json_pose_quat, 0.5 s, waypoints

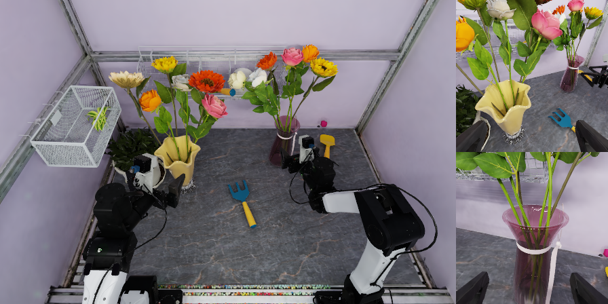R 481 -174 173, 96 28 -6, 28 -96 1, 89. L 260 233 325, 91 -40 -15, -40 -92 1, 88. Camera -139 64 889, 64 0 -77, 0 -100 0
{"right": {"position": [0.481, -0.174, 0.173], "rotation": [0.094, -0.719, -0.107, -0.680], "gripper": 0.089}, "left": {"position": [0.260, 0.233, 0.325], "rotation": [0.136, 0.743, -0.153, 0.637], "gripper": 0.088}}

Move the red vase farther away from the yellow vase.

{"right": {"position": [0.487, -0.175, 0.174], "rotation": [0.091, -0.711, -0.098, -0.691]}, "left": {"position": [0.260, 0.233, 0.324], "rotation": [0.135, 0.743, -0.152, 0.637], "gripper": 0.089}}
